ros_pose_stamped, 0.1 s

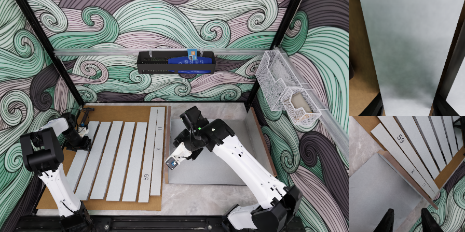R 232 -86 265, 24 45 -86, 57 66 50, 38. L 369 437 20, -1 -1 -100, -2 -100 1, 66. Camera -127 -75 895, 65 1 -76, 0 -100 -1
right_pose: {position: {x: 0.2316, y: -0.0856, z: 0.2648}, orientation: {x: 0.323, y: 0.910, z: 0.259, w: 0.037}}
right_gripper: {position: 0.0377}
left_pose: {position: {x: 0.3693, y: 0.4371, z: 0.0204}, orientation: {x: 1.000, y: -0.012, z: -0.004, w: 0.003}}
left_gripper: {position: 0.0663}

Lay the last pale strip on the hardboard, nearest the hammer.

right_pose: {position: {x: 0.2316, y: -0.0856, z: 0.2648}, orientation: {x: 0.323, y: 0.910, z: 0.258, w: 0.037}}
left_pose: {position: {x: 0.3714, y: 0.4383, z: 0.0863}, orientation: {x: 1.000, y: -0.008, z: 0.005, w: 0.000}}
left_gripper: {position: 0.0668}
